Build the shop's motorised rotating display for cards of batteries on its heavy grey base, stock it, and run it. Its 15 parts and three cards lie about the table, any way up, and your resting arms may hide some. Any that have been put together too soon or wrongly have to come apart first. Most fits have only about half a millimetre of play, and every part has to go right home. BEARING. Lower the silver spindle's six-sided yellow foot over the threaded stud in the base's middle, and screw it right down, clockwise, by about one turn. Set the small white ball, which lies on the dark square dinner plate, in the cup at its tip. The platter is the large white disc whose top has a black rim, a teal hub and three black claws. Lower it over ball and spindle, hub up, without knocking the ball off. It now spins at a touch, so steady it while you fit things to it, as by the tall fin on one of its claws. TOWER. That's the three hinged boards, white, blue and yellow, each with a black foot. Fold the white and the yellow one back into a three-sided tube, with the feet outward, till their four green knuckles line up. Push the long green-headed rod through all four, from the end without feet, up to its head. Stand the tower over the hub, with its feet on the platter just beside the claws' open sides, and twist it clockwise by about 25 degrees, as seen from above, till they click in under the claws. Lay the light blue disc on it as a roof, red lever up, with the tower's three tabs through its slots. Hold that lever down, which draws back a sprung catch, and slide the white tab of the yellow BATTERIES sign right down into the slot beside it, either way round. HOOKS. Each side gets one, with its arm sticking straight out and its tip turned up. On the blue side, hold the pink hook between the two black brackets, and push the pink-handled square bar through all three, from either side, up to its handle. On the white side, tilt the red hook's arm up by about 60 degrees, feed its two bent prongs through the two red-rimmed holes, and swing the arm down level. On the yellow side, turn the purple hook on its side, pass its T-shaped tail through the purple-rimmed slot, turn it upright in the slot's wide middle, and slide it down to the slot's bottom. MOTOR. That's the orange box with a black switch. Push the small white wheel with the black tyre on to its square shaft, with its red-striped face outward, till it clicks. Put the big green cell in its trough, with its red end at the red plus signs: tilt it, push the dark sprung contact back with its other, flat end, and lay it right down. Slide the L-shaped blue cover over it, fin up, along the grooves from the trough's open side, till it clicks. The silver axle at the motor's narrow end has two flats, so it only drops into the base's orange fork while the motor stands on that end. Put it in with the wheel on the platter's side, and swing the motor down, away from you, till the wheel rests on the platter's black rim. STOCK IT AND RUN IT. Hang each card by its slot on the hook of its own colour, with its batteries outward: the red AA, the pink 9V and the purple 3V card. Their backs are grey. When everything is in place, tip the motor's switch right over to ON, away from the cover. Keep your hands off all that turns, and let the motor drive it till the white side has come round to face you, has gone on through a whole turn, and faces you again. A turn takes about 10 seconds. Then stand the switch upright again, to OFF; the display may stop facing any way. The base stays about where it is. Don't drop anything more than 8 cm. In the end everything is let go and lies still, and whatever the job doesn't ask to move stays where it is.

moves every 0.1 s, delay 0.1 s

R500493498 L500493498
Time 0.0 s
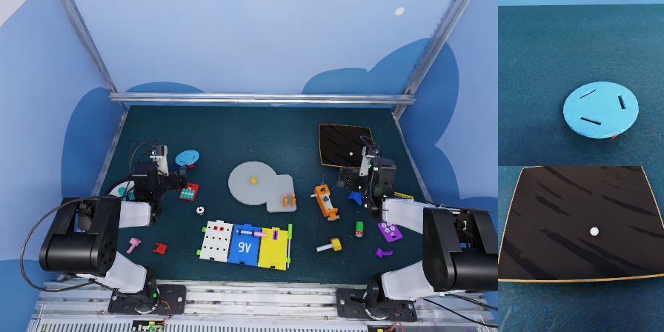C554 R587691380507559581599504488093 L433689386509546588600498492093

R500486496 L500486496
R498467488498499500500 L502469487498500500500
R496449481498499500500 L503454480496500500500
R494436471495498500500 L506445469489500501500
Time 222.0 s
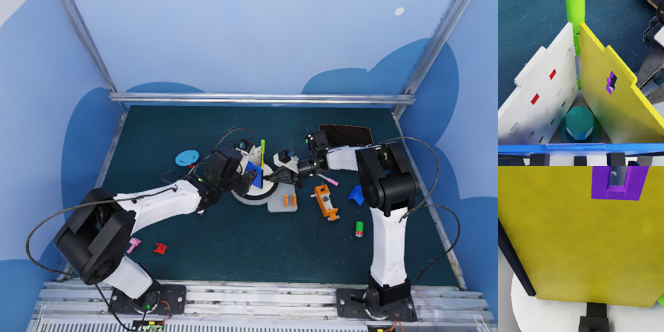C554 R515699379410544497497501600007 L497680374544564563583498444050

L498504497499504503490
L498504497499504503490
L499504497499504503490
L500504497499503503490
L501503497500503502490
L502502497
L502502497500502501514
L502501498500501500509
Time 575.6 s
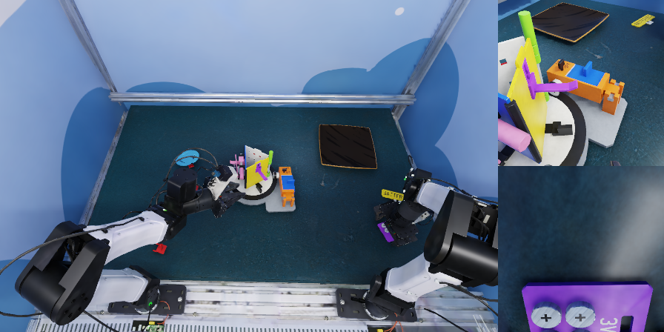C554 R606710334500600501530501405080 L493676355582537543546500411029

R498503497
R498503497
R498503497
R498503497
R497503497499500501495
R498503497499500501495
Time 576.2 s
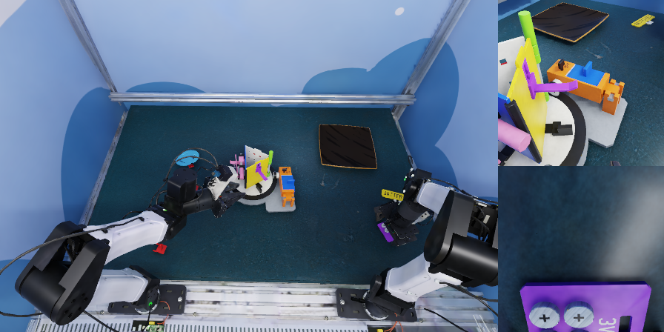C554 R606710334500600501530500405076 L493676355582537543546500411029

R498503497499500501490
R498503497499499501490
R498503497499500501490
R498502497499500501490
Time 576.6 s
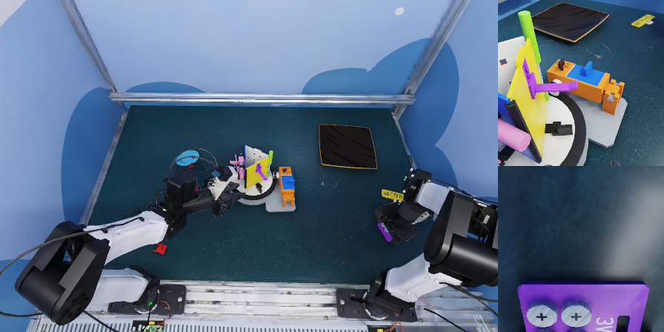C554 R606710334500600501530501405064 L493676355582537543546500411029

R498502497499500501492
R498502497499500501492
R498502497499500501495
R498502497499500501505
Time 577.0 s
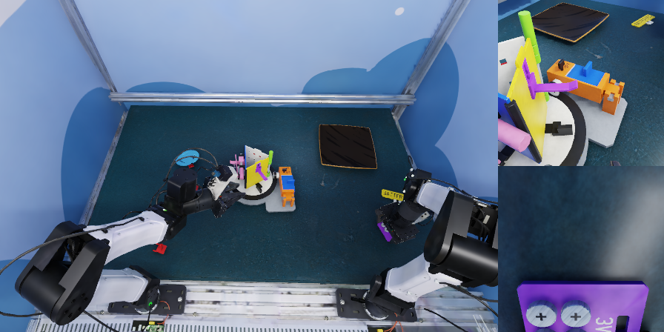C554 R606710334500600501530501405062 L493676355582537543546500411029

R498502497
R498502497
R499502497
R499502497
R498502497
R499502497
R499502497
R498502497
R498502497
R499502497
R499502497
R498502497
R499502497
R499502497
R499502497
R498502497
R498502497
R499502497
R499502497
R498502497
R499502497
R499502497
R499502497
R499502497
R498502497
R498502497
R498502497
R499502497
R499500497
R498499497
R498496497499495500500
R498493498499490500500
R497492498499479500500
R496492498499469500500
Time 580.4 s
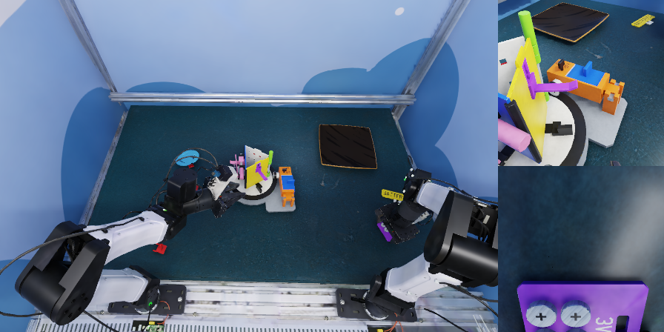C554 R606710334500600501534501406062 L493676355582537543546500411029

R495492498499460500500
R495492498499455500500
R495492498499452500500
R495492498500451500500
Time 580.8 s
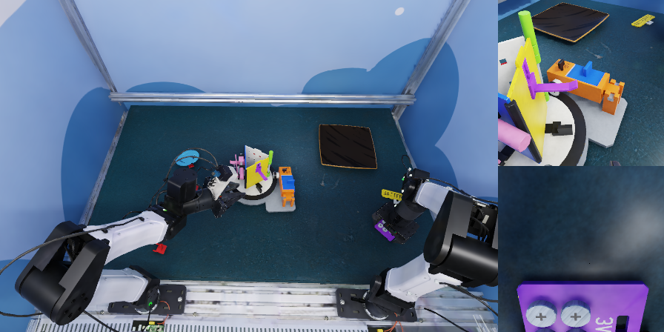C554 R605710334500600500563500423062 L493676355582537543546500411029

R496493499500454500500
R496495499500458500500
R497497500500468500500
R497500499500477500500
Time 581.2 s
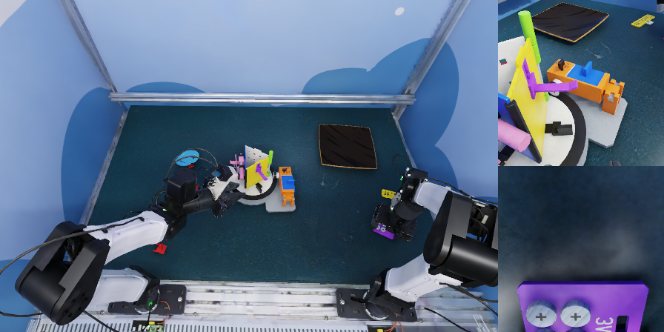C554 R604710335501600499589499455062 L493676355582537543546500411029

R498501499500486500500
R497502498500491501500
R497502497500494501500
R497502497499496501500
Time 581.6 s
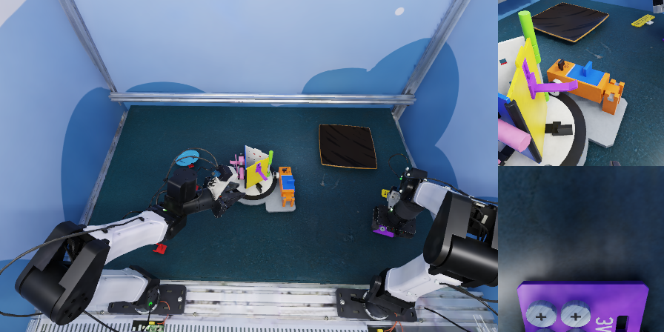C554 R604710335501600500594499467062 L493676355582537543546500411029

R497502496
R497502496
R497502496
R497502496
R497502496
R497502496
R497502496
R497502496
R497502496
R497502496
R497502496
R497502496499499501490
R497502496
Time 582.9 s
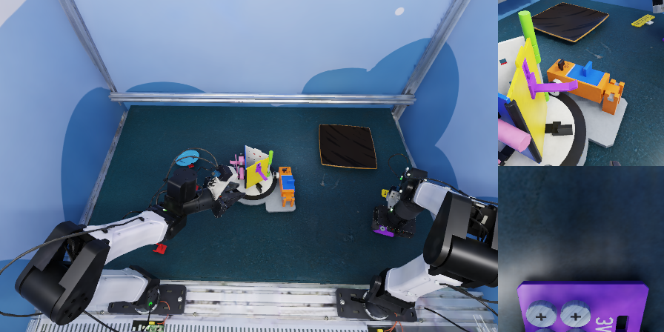C554 R604710336501600501595499468062 L493676355582537543546500411029

R497502496
R497502496
R497502496
R497502495
R497502495
R497502496
R497502496
R497502496
R497502496498498501514
R497502496
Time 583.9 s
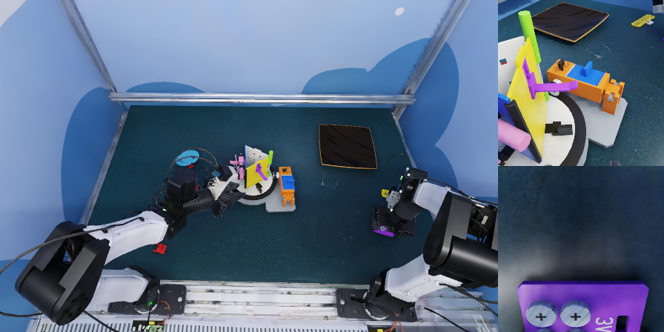C554 R604710336502600501595499468063 L493676355582537543546500411029

R497502496498499501496
R500500500500500500489
R500500500500500500495
hold
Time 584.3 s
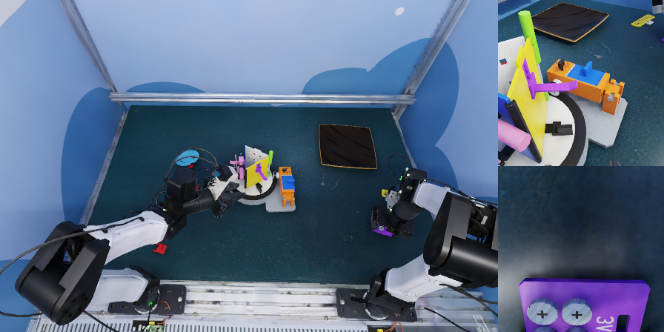C554 R604710336500600502595500469064 L493676355582537543546500411029

hold
R502499499500500499510
R502498499500500499510
R501492499500501500508
R501486500
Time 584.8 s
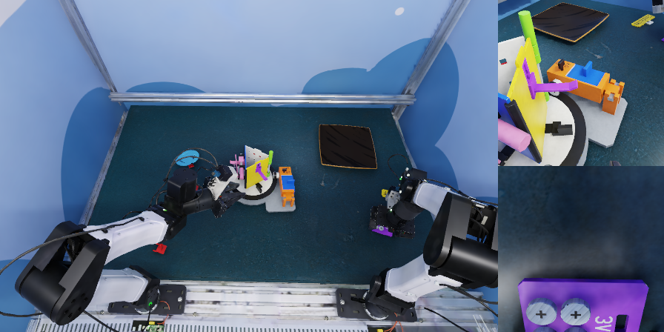C554 R604710336500600502595500469073 L493676355582537543546500411029

R501479500500506500500
R502471504501511499500
R504465510503522498500
R504464512503531498500
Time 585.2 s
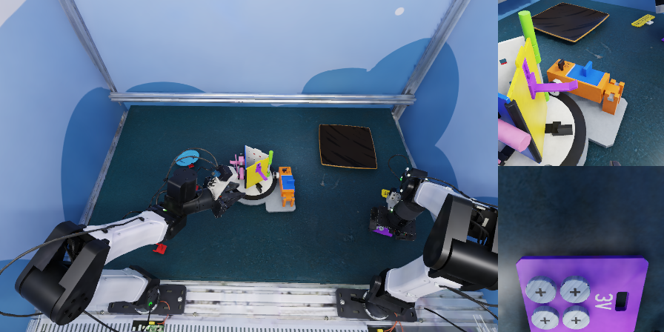C554 R603708334499600498593500464075 L493676355582537543546500411029

R503468510502540498500
R502472507501546499500
R502476507502550498500
R503479508502553498500
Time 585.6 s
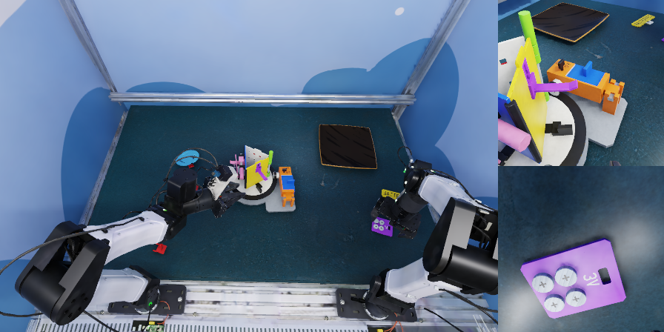C554 R603702335498600498575500433075 L493676355582537543546500411029

R503482510503554497500
R505483511503555497500
R505488511503555497500
R505493511502555497500
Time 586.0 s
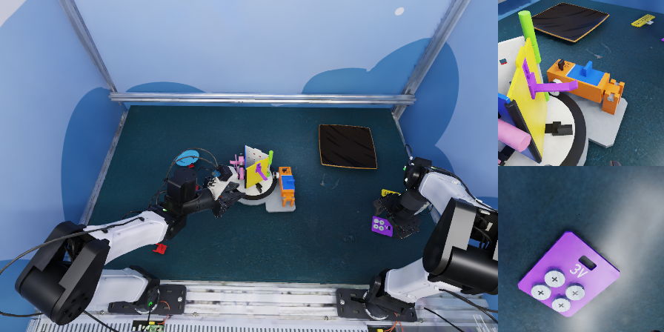C554 R603700335498600498533498406075 L493676355582537543546500411029

R505499511502552497500
R505503512502549497500
R505502512503539497500
R505501510503530497500
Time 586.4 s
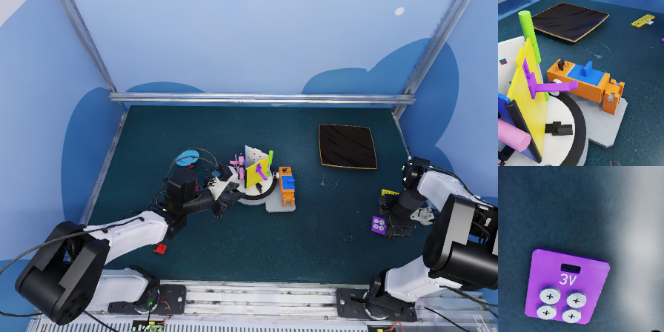C554 R602702336497600497486497401075 L493676355582537543546500411029

R504499508502519497500
R504497506502511498500
R504496505501506498500
R504495504502504498500
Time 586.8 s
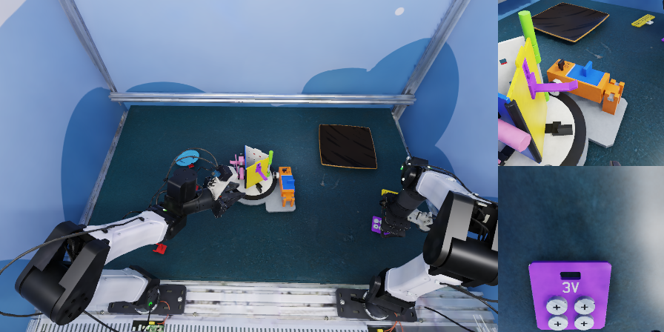C554 R603703337498600499468498405075 L493676355582537543546500411029

R504495504501502498500
R504495504
R503495504
R503495504
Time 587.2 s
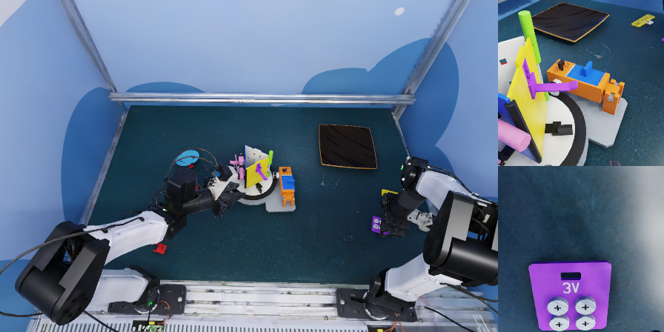C554 R603703337498600499466498406075 L493676355582537543546500411029

R503495504
R503496503
R501497501
R500499499
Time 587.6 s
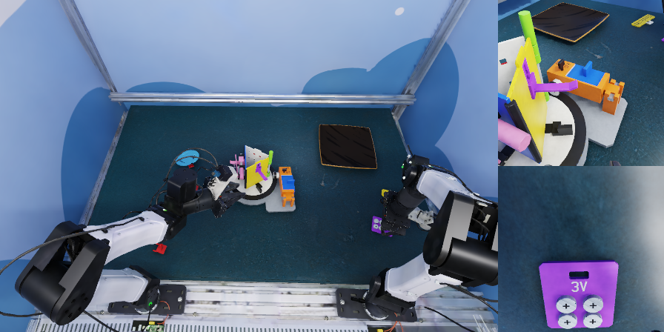C554 R603702339499600500465500406075 L493676355582537543546500411029

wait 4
R499503501
R499506501501500501500
R499512501
R499516501
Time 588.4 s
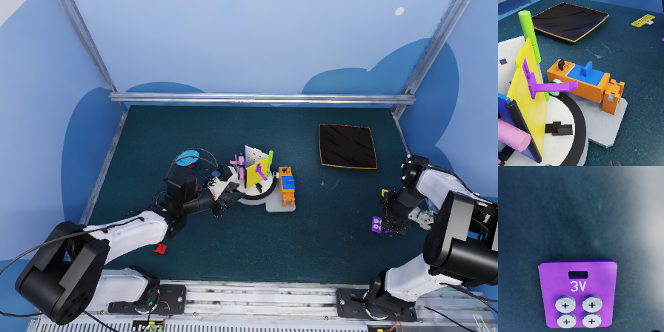C554 R603702339500600500466500406075 L493676355582537543546500411029

R498519500
R498518499
R498516499
R498516499
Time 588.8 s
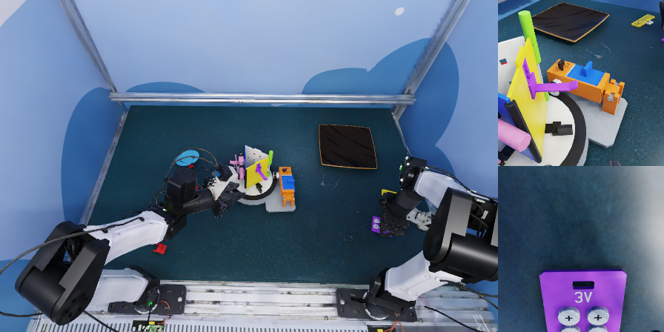C554 R604705339500600500466500406075 L493676355582537543546500411029

R498516498
R498515498
R498513498
R498513498
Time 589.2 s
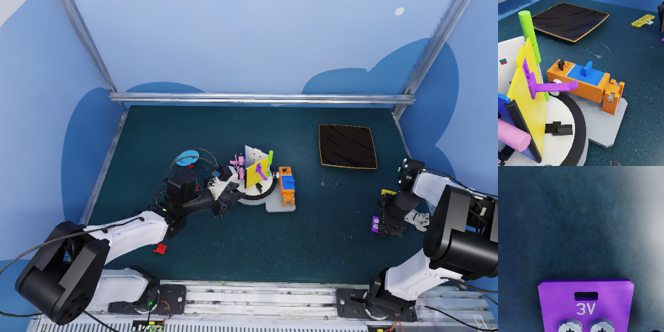C554 R604707340500600501466501406075 L493676355582537543546500411029

R497511497
R497510496
R497508496
R497508495
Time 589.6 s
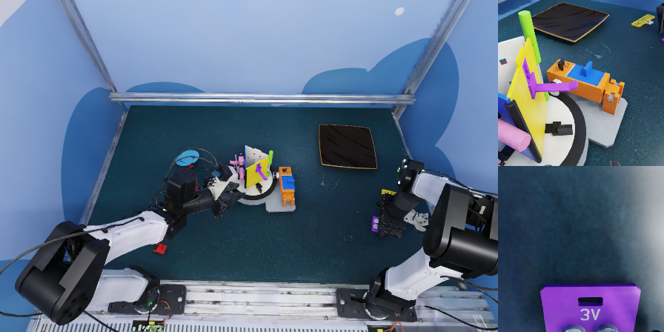C554 R604708340500600501466501406075 L493676355582537543546500411029

R497508495
R497507496
R498504499
R499502500
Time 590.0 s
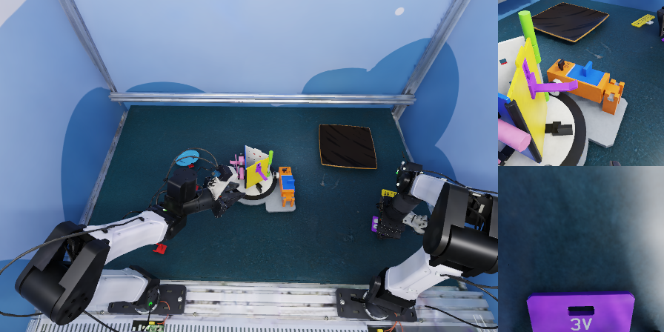C554 R604710339500600500466500406075 L493676355582537543546500411029

hold
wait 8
R499501500500500501488
R499501500500500501488
R499501499500500501493
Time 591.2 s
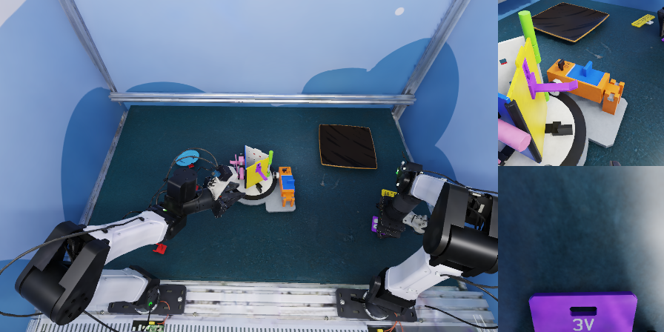C554 R604710339500600500466500406067 L493676355582537543546500411029

R498501498
R498501498
R498501498
R498501498499500501473
R498501498499500501473
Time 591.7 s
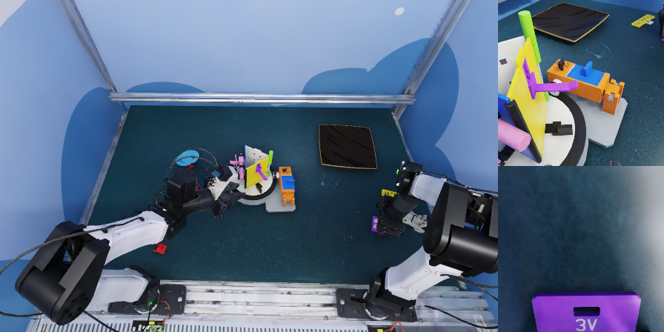C554 R604710340500600501466501406058 L493676355582537543546500411029

R499501497499500500484
R499501497499500500484
R499501497499500500484
R499501497
R499501497
R499501497
R499501497
R499501497
R499501497
R499501497
R499501497
R499501497
R499501497
R499501497
R499501497
R499501497
R499501497
R499501497
R499501497
R499501497
R499501497
R499501497
R499501497
R499501497
R499501497
R499501497
R499497497
R499494497
R499486497
R499478497
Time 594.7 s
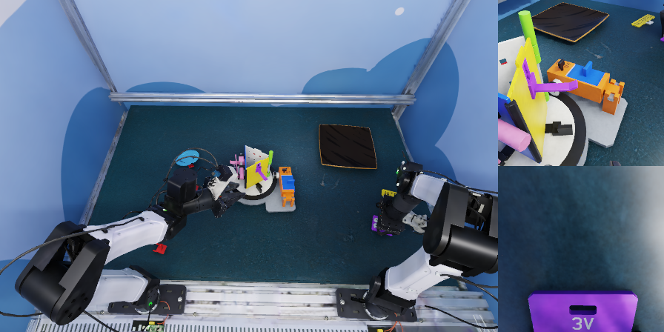C554 R603710340499600501465501406053 L493676355582537543546500411029

R500475498
R502473505
R504477510504500498490
R504482511504500498490
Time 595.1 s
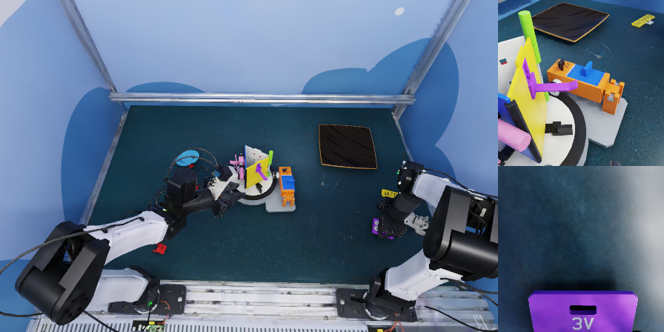C554 R602707336497600496466496406053 L493676355582537543546500411029

R504485511504500498490
R505486512505500498490
R505486513506500498490
R505487513506500498490
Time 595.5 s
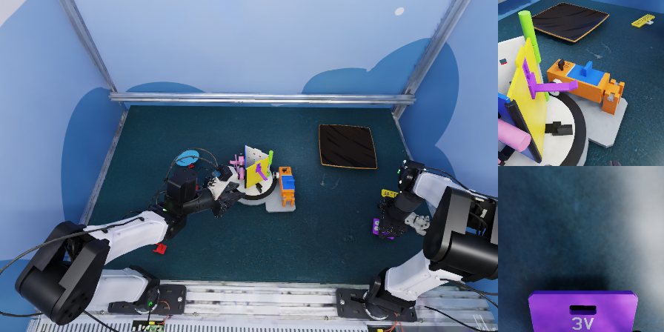C554 R602706336497600495466494406053 L493676355582537543546500411029

R505488512505500498490
R504493507503500498490
R502497503
hold
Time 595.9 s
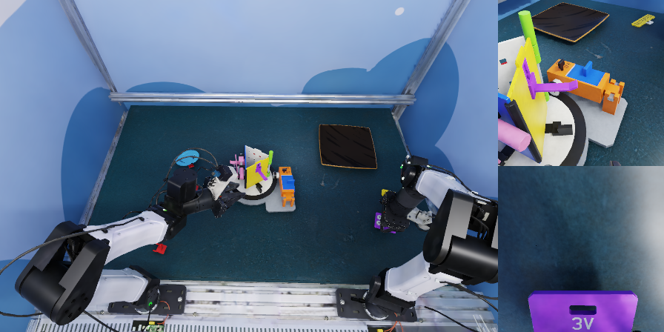C554 R603703339498600500465499406053 L493676355582537543546500411029

hold
R497497501502497498490
R494494502503494497490
R482486504508485494490
R472481503510478491490
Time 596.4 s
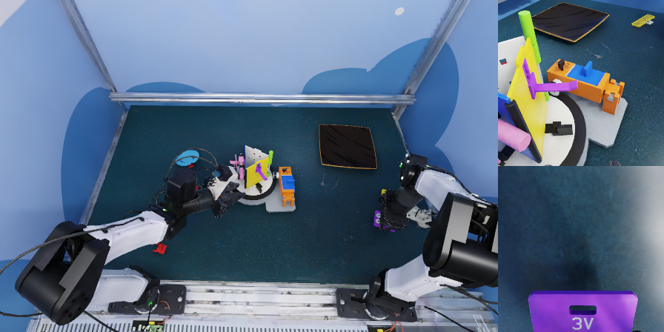C554 R602701340500600503469503405053 L493676355582537543546500411029

R461476504514470487490
R458473506516467485490
R457475507518465484490
R459477508518465483490
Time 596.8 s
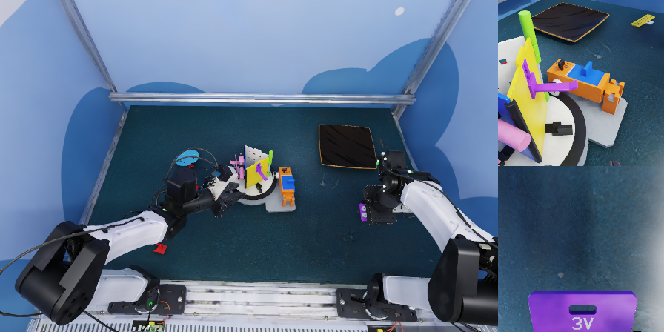C554 R587691343507597521502521402053 L493676355582537543546500411029

R459483511519465482490
R459486514521465481490
R458489517522465481490
R458489519524465482490
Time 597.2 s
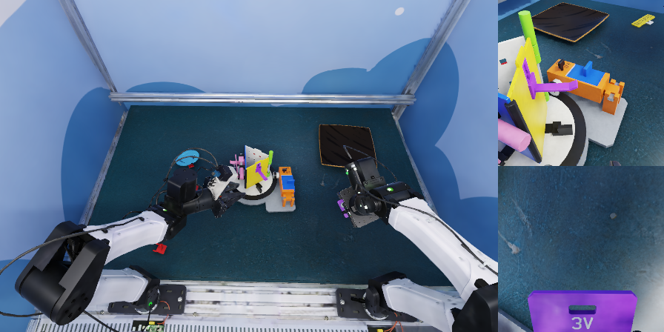C554 R570684344507590542545535418053 L493676355582537543546500411029

R456487522526465483490
R454486523527464483490
R451484524528464484490
R449483525528463485490
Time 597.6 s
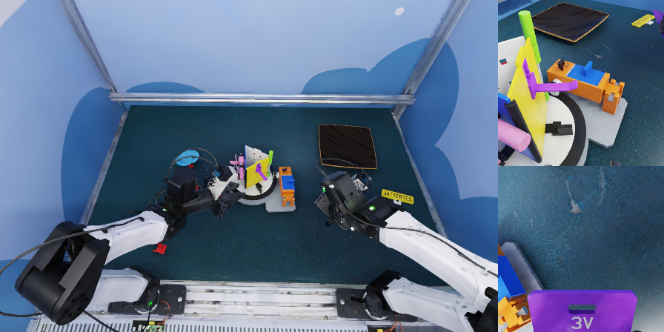C554 R555682347500580561578538451053 L493676355582537543546500411029

R446487524529463485490
R444491523529462485490
R443497522528462485490
R442497521529462487490
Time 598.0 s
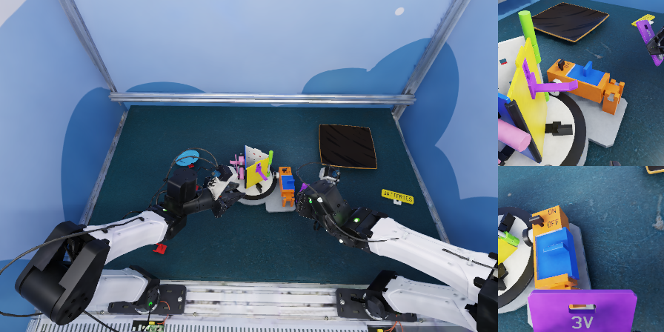C554 R540682352485567573595530493053 L493676355582537543546500411029

R442496519528462490490
R442496515526463492490
R450492514523468495490
R456490512521472497490
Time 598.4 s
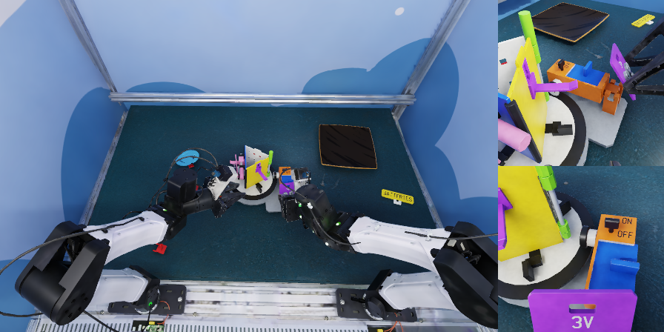C554 R526686357468558575594512530053 L493676355582537543546500411029

R467489508517479500490
R475489506514485501490
R483490504510491503490
R489492503507494503490
